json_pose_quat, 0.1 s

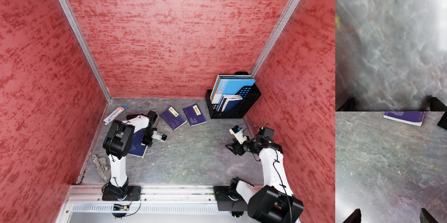R 234 -313 157, 54 39 -75, 58 -82 -1, 59. L 322 168 14, -4 -7 -100, -97 25 2, 78. Camera -119 62 883, 63 -1 -78, 0 -100 1
{"right": {"position": [0.234, -0.313, 0.157], "rotation": [0.111, -0.892, -0.281, -0.337], "gripper": 0.059}, "left": {"position": [0.322, 0.168, 0.014], "rotation": [0.038, 0.614, -0.788, 0.017], "gripper": 0.078}}

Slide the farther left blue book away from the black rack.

{"right": {"gripper": 0.060}, "left": {"position": [0.327, 0.186, 0.010], "rotation": [0.028, 0.616, -0.787, 0.011], "gripper": 0.079}}
